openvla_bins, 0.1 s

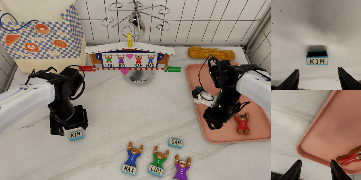R 288 114 703, 9 62 78, 78 -53 33, 53. L -216 139 690, 0 64 77, 97 -20 16, 69. Camera 714, 1 -56 -83

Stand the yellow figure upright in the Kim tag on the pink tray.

134 121 133 128 121 118 148 128 128 128 128 128 128 190
